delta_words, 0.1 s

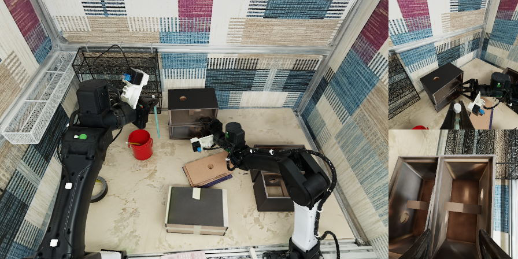R 59 720 621, -64 17 75, -11 -99 13, 60. L -102 444 474, 63 24 74, 76 0 -65, 4. Camera 888, 2 77 64, 100 -3 0

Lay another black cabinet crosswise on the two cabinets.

R right 8 up 38 away 9 tipaway 6 cw 2 tipleft 4 open 1 L right 0 tipaway 0 close 4
